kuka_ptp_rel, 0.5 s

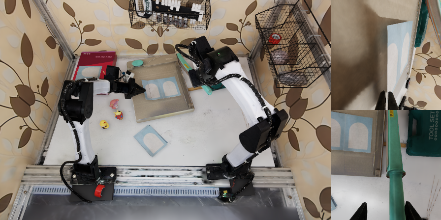R joints 27 91 100 -77 11 8, 321 -175 273, 42 1 -91, 24 -96 10, 44. L joints -11 123 73 -10 53 -38, 428 88 69, 17 -85 -50, 10 -49 87, 1. Camera -185 -30 919, 50 0 -87, -3 -100 -2

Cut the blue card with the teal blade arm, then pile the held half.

R: PTP_REL {A1 0.09, A2 -0.05, A3 -0.28, A4 0.14, A5 0.02, A6 0.06}
R: GRIP(44.7)
L: PTP_REL {A1 -0.05, A2 0.00, A3 0.10, A4 -0.09, A5 -0.35, A6 0.18}
L: GRIP(0.0)
